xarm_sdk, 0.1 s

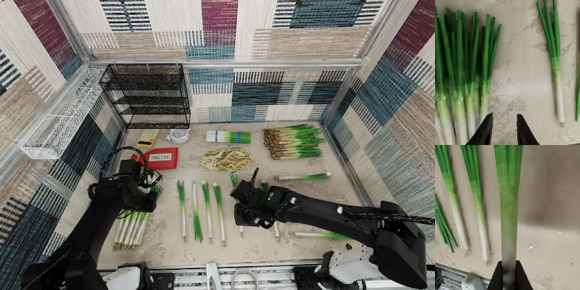R 184 -35 76, 12 28 -95, 0 -96 -28, 13. L 240 302 99, 16 -8 -98, -10 -99 6, 28. Camera -45 51 798, 63 -1 -78, -4 -100 -1
right.set_servo_cartesian([183.9, -34.8, 76.0, -163.4, -6.8, -2.1])
right.set_gripper_position(116)
left.set_servo_cartesian([239.7, 302.5, 98.8, 176.3, -9.8, -5.4])
left.set_gripper_position(252)

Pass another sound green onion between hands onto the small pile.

right.set_servo_cartesian([193.9, -6.7, 110.6, -142.4, -5.2, -5.0])
right.set_gripper_position(93)
left.set_servo_cartesian([247.1, 226.4, 114.0, 150.4, -7.7, 0.1])
left.set_gripper_position(302)
